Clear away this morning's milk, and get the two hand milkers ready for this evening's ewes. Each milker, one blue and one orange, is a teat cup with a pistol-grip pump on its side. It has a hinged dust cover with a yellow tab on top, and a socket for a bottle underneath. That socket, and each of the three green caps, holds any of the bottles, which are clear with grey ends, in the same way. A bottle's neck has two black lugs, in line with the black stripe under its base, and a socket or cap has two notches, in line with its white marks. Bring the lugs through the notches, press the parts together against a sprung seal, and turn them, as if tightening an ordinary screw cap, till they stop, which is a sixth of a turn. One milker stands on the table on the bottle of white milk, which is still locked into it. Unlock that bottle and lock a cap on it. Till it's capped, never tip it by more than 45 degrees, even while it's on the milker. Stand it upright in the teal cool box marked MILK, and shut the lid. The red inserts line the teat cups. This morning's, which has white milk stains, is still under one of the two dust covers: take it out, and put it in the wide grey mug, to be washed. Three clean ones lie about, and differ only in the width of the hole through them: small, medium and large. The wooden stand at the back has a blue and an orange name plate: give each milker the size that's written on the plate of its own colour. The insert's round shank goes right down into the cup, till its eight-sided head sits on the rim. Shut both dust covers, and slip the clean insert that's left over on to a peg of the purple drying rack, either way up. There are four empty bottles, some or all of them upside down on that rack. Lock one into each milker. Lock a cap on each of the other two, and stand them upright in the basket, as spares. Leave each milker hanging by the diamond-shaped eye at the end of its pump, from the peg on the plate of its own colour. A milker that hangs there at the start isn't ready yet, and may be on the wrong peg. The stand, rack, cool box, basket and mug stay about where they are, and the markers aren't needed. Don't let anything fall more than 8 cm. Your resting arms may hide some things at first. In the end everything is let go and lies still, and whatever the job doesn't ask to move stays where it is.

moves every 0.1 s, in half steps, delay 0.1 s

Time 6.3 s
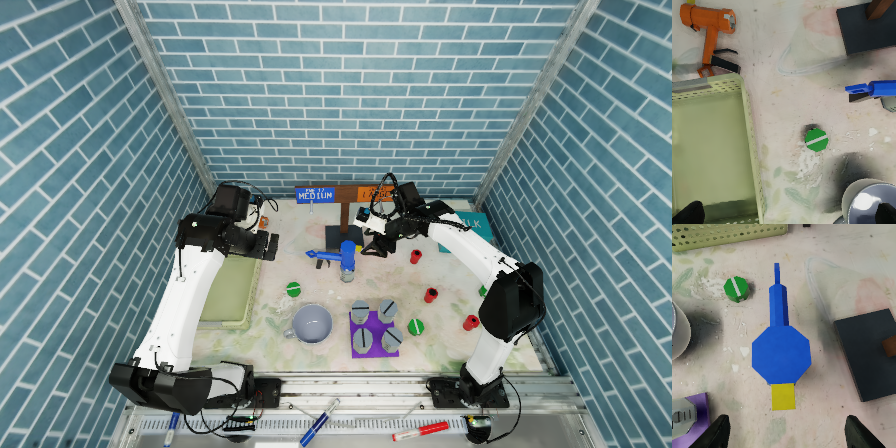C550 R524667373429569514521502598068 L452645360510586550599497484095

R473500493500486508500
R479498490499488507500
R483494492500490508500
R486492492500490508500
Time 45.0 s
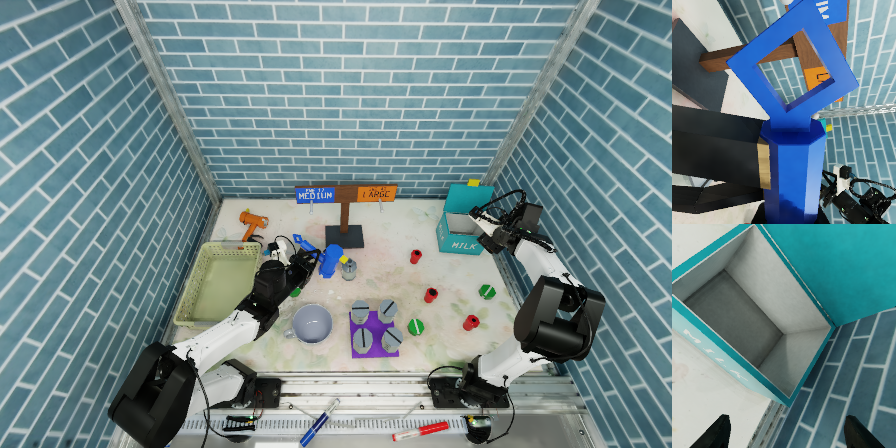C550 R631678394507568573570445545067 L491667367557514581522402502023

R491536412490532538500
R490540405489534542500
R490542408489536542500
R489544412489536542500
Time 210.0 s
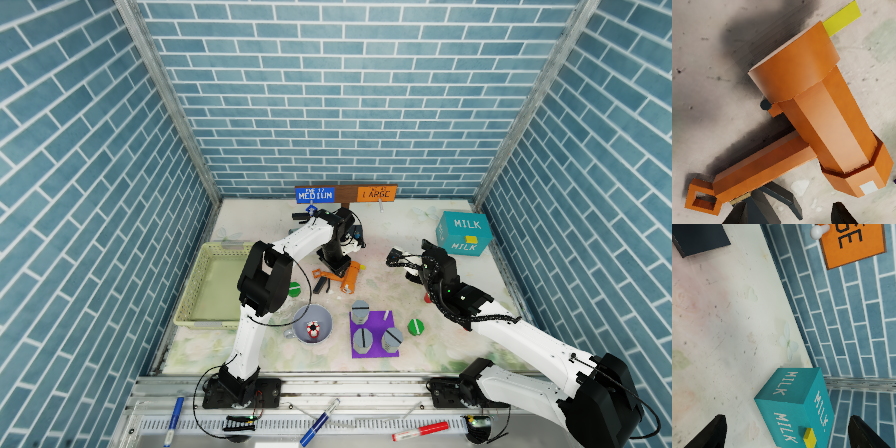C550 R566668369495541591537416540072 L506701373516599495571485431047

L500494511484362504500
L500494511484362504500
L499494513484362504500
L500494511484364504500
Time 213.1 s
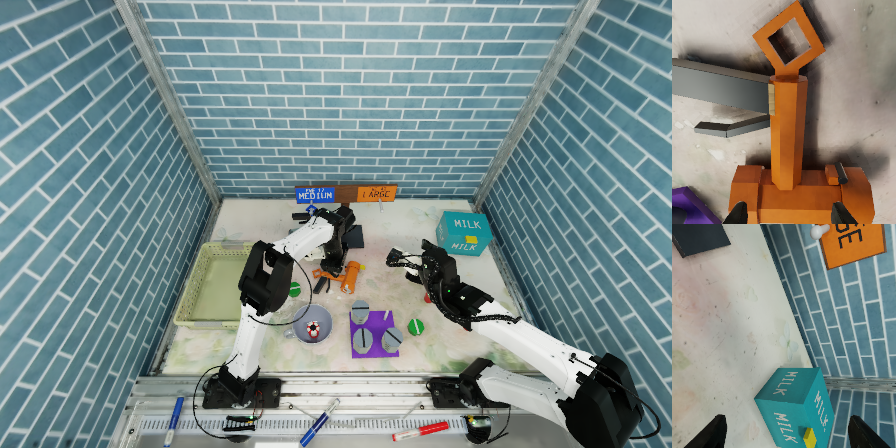C550 R566668369495541591537416540072 L505701370512599500524498597047

L500548503
L501548501
L501544501
L501530501
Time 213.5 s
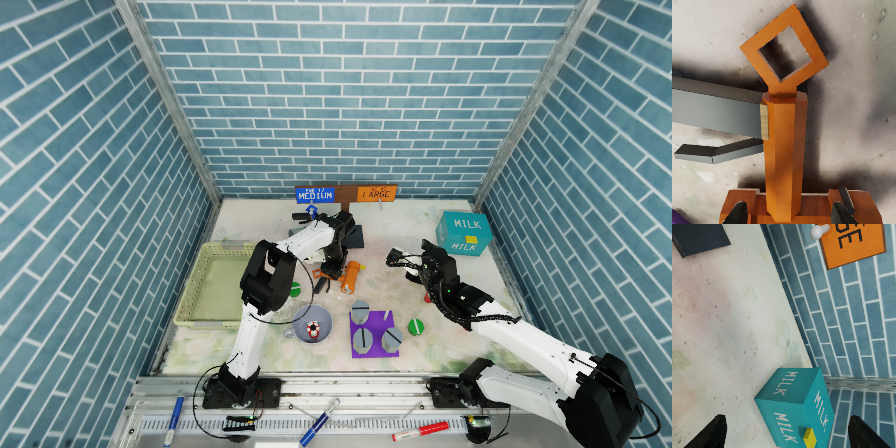C550 R566668369495541591537416540072 L505707371511599500525497597047

L503524500501504501500
L501522496
L500526494
L500528492
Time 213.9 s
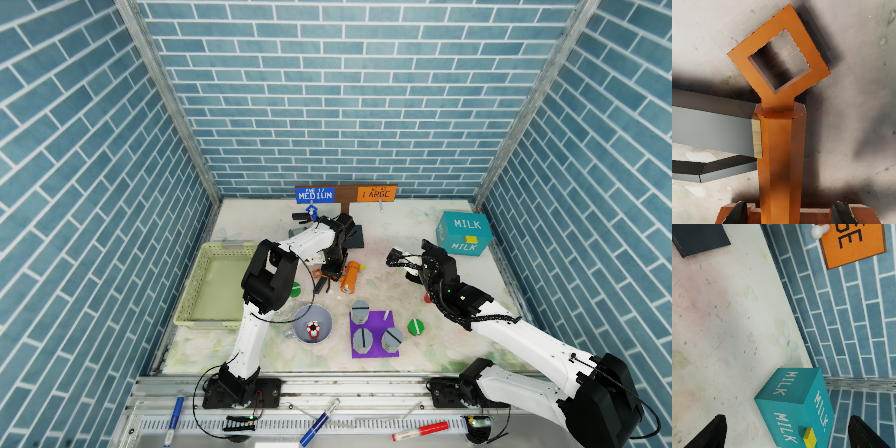C550 R566668369495541591537416540072 L505710371511599501525496597047

L501526490499504501500
L501526490496504501500
L500520492
L500514492
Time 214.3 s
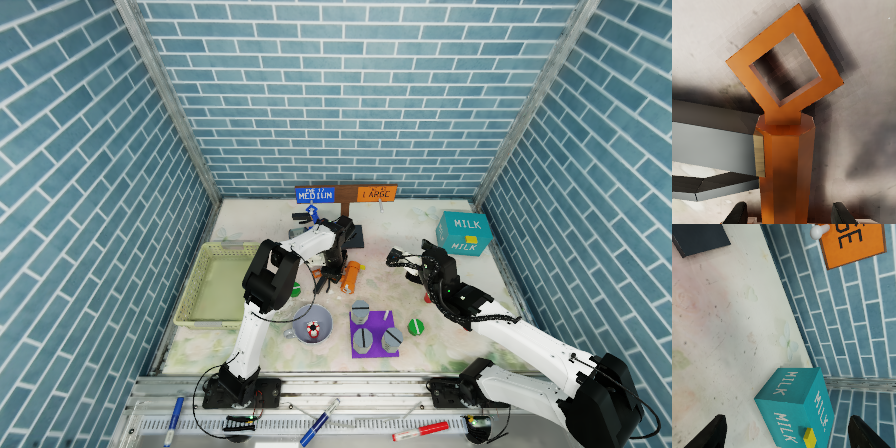C550 R566668369495541591537416540072 L505712371510599500525498597047

L501508493
L501506493
L501506493
L501506493
L501506493
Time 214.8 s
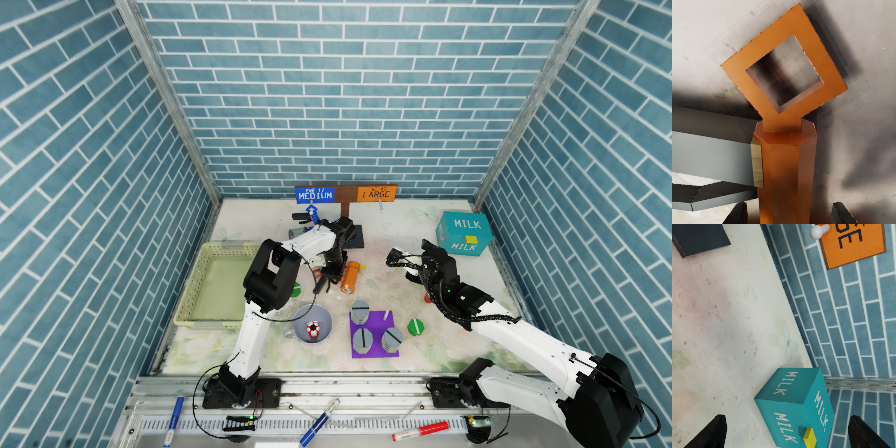C550 R566668369495541591537416540072 L505713371510600499525498597047

L503502494
L503500497
hold
hold
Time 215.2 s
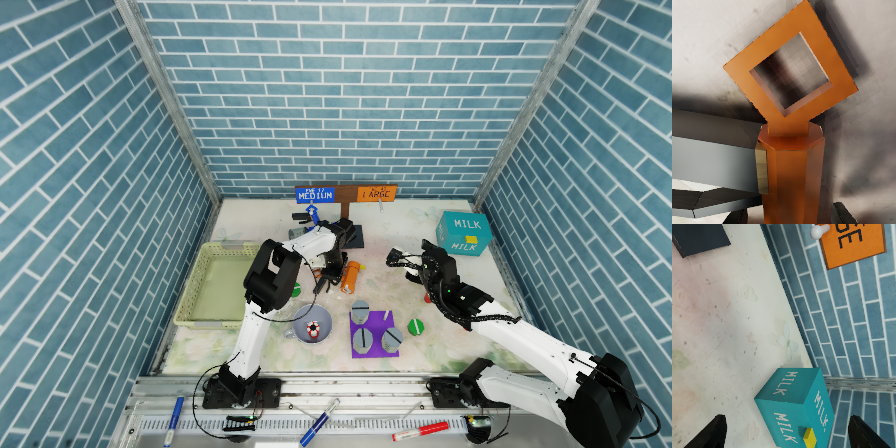C550 R566668369495541591537416540072 L505714370510600499526498596047

L500498500501498499460
L500498500501498499460
L500496500500498500471
L500496500500500500478
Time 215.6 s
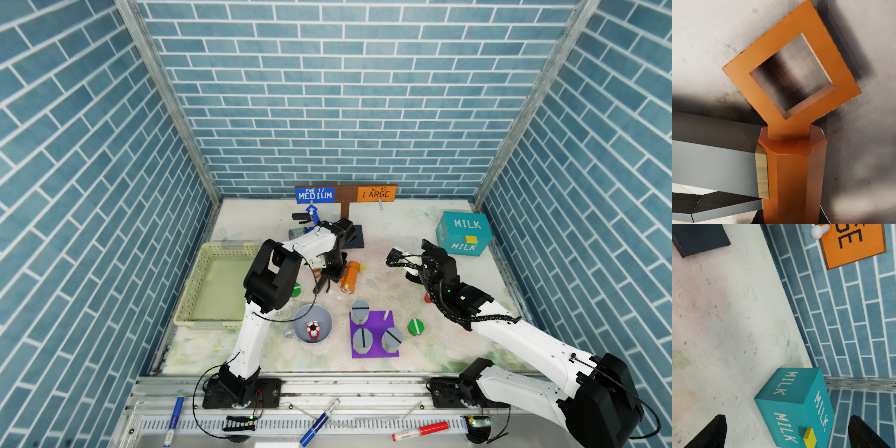C550 R566668369495541591537416540072 L505714370510600499527498596023

L500496500501500501478
L500496500501500501478
L500496500
L500496500
L501496499
L500496500
L500496500
L500496500
hold
L499496501
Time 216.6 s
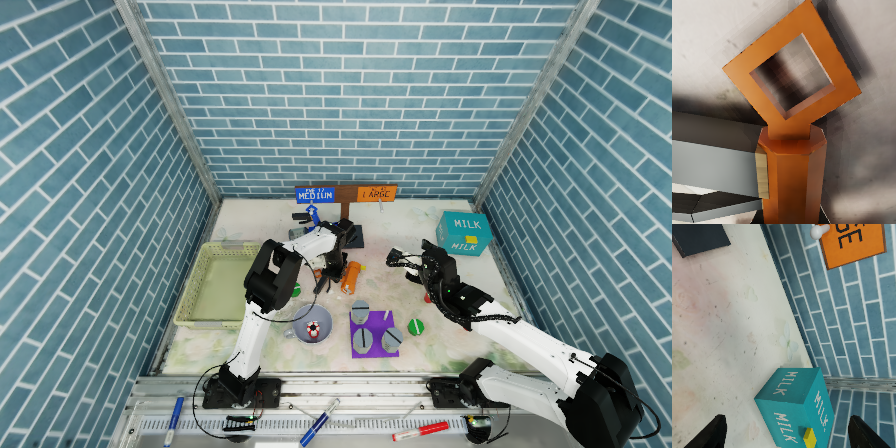C550 R566668369495541591537416540072 L505714370510600499527498596023

L499496501
L499496501
L499496501
L499496501
L499496501
L499496501
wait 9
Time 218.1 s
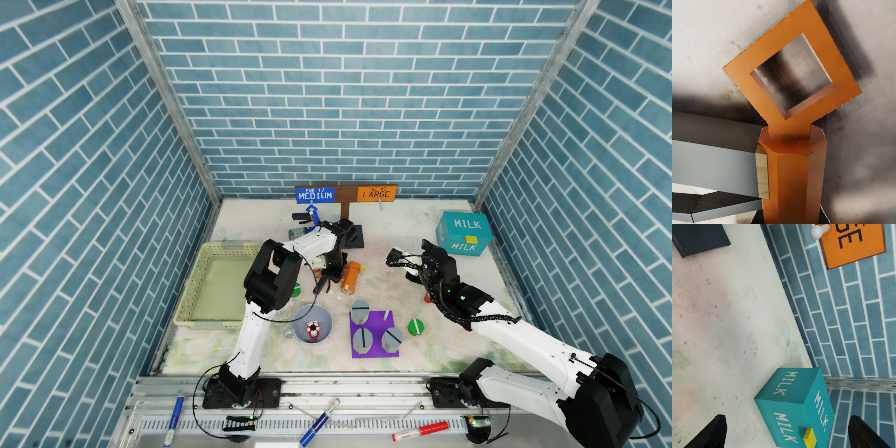C550 R566668369495541591537416540072 L505714369509600499527499596023

L503498503
L503498503
L500488500
L497476497497500500490
L504456504504502496490
R497500500 L514438514513506490490
R484502496500490503500 L523434523525512480490
R472502494500484506500 L528436528534516475490
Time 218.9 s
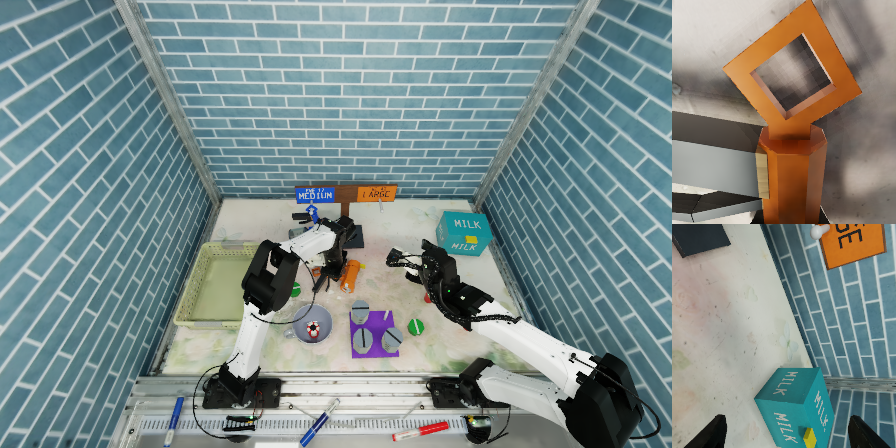C550 R566668369495541591537416540072 L505709369510600500527497596023

R455504486500470511481 L527450521540520472490
R441506480500460514481 L525466514541524470490
R429506472500452517473 L527476513544526470490
R422502467501448518483 L534472520547526467490
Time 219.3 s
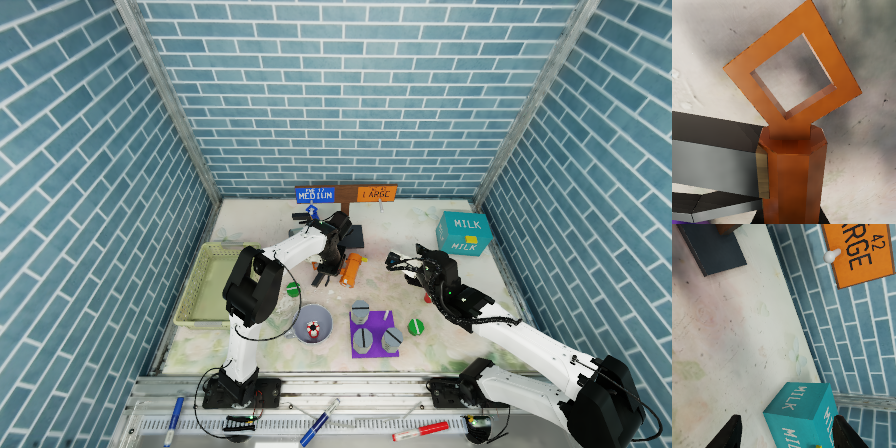C550 R561669368483542589536418545050 L504701369520597515532480593023

R421502466503446520474 L538464527549526465490
R422500465504446521482 L541458533551526463490
R421500463504446521477 L542454531552528462490
R421496463506444523486 L544450530555528462490
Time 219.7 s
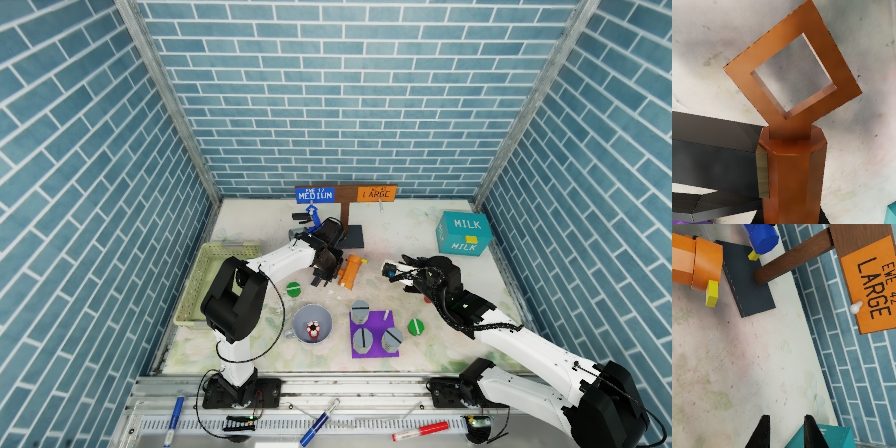C550 R551671363461541582532422554016 L505699368532590528536461584023

R424492463507446521488 L544448527555528462490
R428490465507448521500 L544446530554528463490
R442490470506458517500 L542448531547524467490
R450496476504464513500 L541446533545522469490
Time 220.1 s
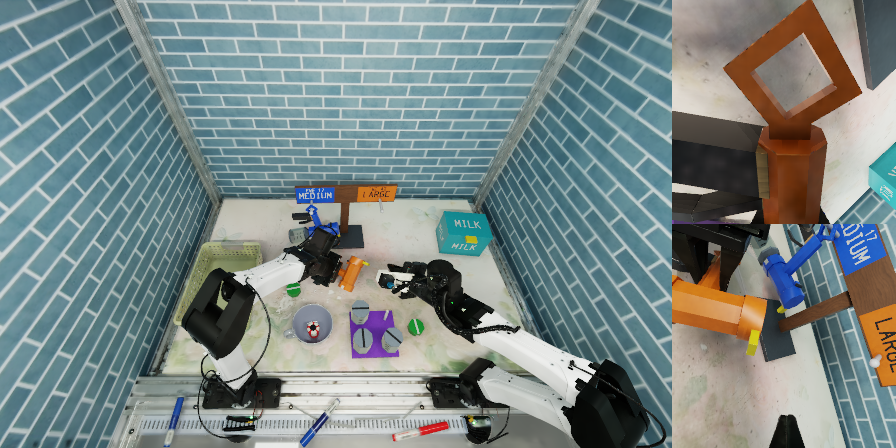C550 R541672358439536571526424560000 L507696368545580539538443573023

R460502480503470511500 L537446531544522470490
R466506483503474508500 L534448525542520472490
R473508484503478508500 L531450525538518473490
R479508487503482506500 L527450521541518473490
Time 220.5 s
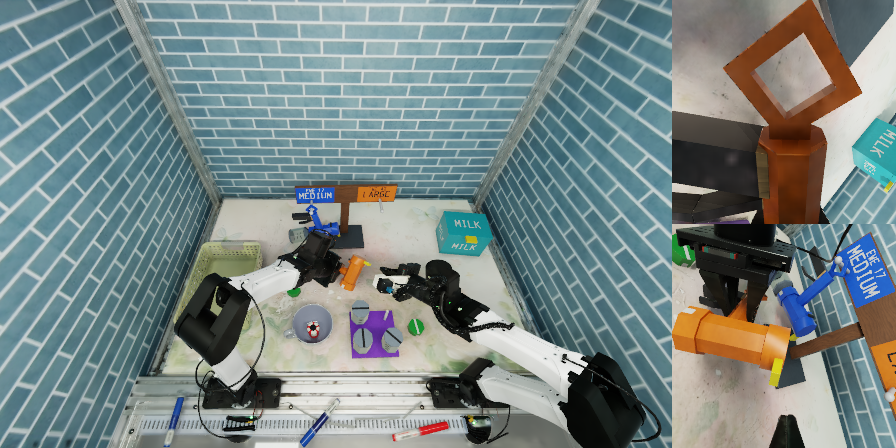C550 R536672356429533563521426563000 L508694369554572545537432563023

R483510489501484504500 L524450518542518472490
R487508490501488504500 L523454517538516476490
R490506493500490503500 L521456518534514477490
R494504494501494501500 L521456518531512480490
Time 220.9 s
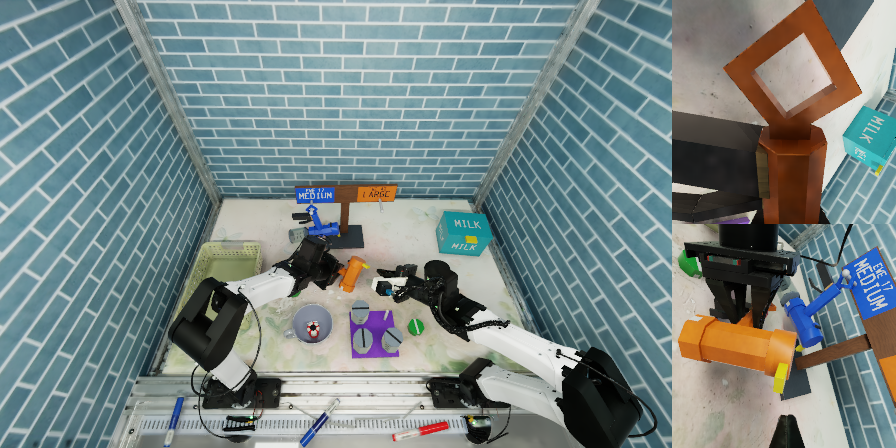C550 R534673355426532559519426565000 L508694368559565548536426557023

R496502496501494501500 L518460518528512483490
R496502496 L520462517525510486490
R496502496 L521460518525510486490
R497502497 L520462517523510486490
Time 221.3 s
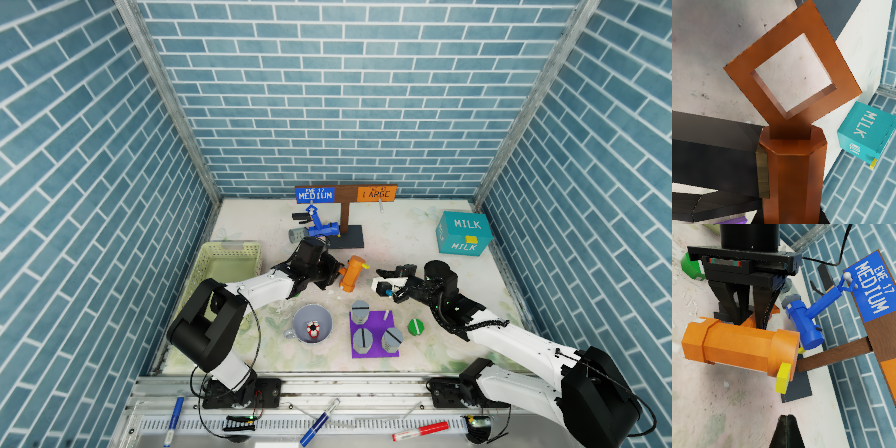C550 R533673354425531558519426565000 L509693369561562549535423554023

R500504497 L518464516521508487490
L518464516521508487490
L517466517521508487490
L516468518518506490490
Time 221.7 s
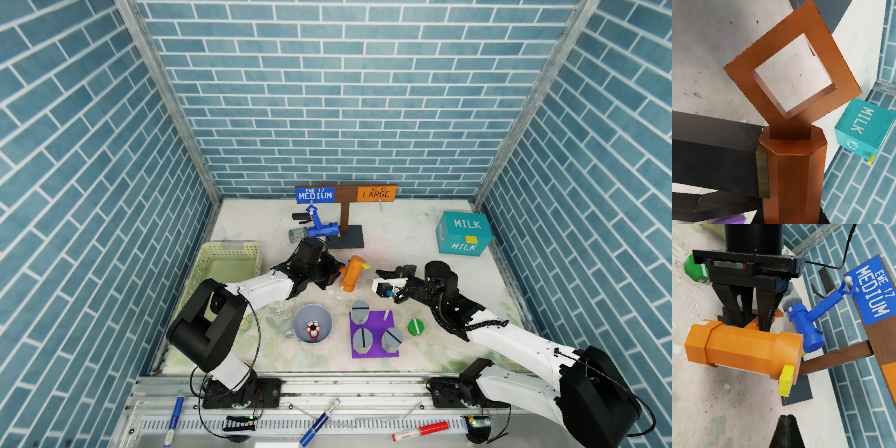C550 R533673354424531557518426565000 L509693369563560549535421551023

L513470518516504490490
L510476516513500493490
L507482510508500494490
L504490507
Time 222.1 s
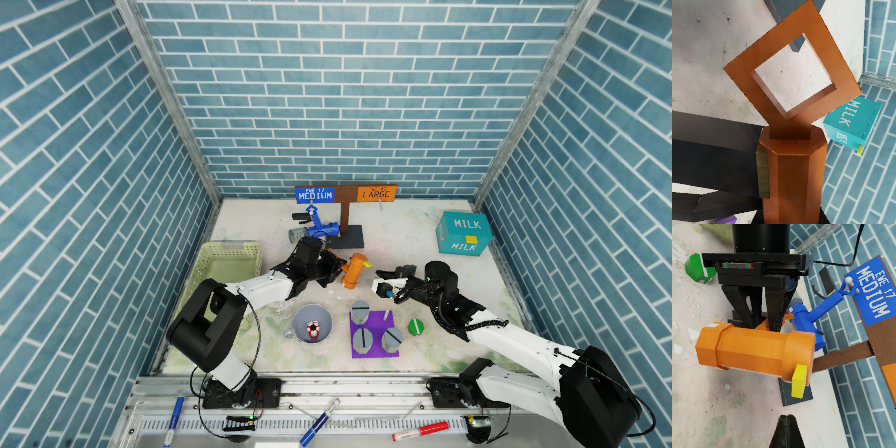C550 R533674354424531557518426565000 L511690370567554551533417546023

L500498503
hold
hold
hold
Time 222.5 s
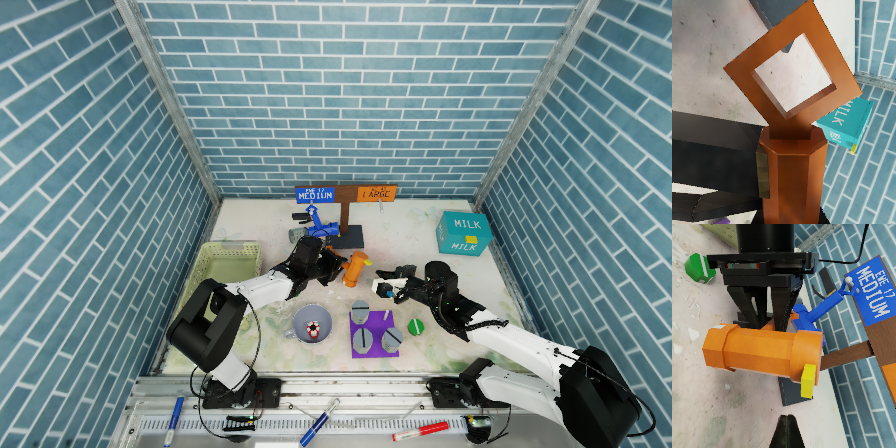C550 R533674354424531557518426565000 L511689371567553552532416544023

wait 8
R492498506503502500500
R483496514504504501500
R469502523506502500500
R458504528
R456496530504498501500
R459482533504498501500
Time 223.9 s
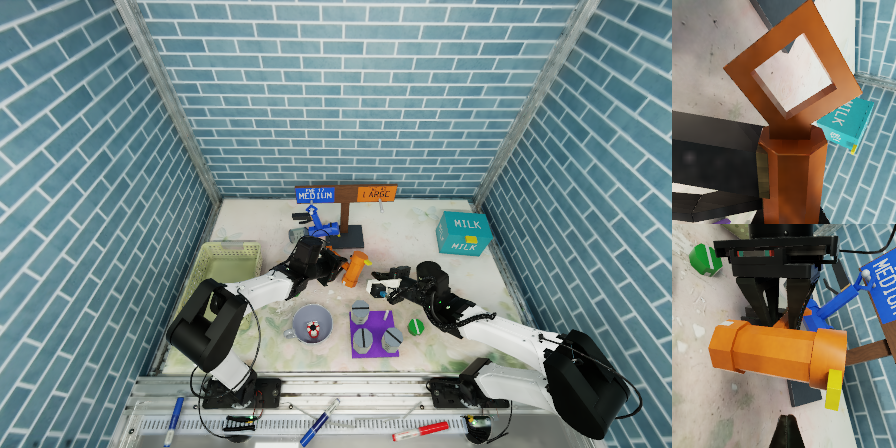C550 R530680356425535556516427567000 L511689371567553552532416544023

R473450544507498504500
R483436551507500504500
R486426565507500504500
R486430576506502503500
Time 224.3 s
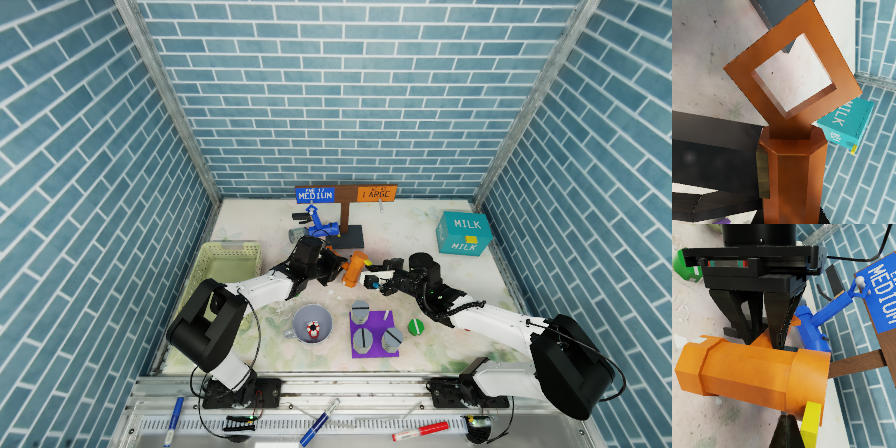C550 R527675362424533556516426565000 L511689371567553552532416544023

R473444581
R460456579 L504500496
R466472554501498501500 L503500497
R463486540
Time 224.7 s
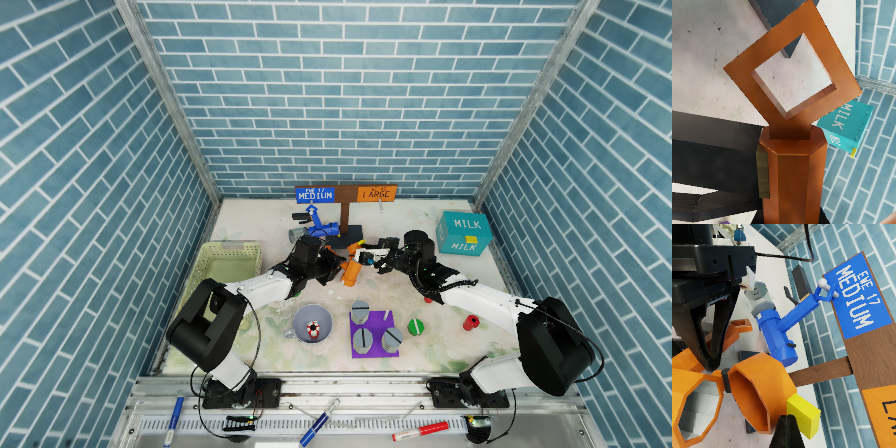C550 R523668375425531559518425564000 L510689372566553553531416545023

R460492534
R458492531 L504498499
R465490527503496503500 L504498499
R482484510 L504496501
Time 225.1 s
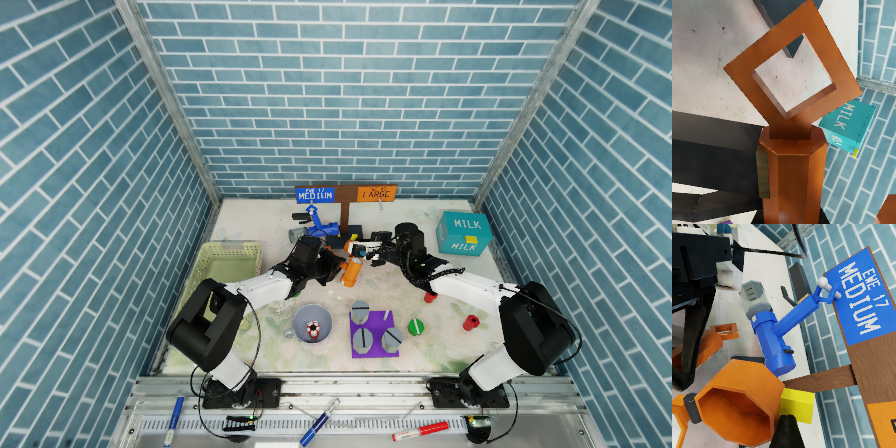C550 R519670380425533558518426565000 L510689371566554552532417546023

R494480500501498501500 L504496501
R504476490 L504494501
R510474484 L504496501
R513472476 L504496501
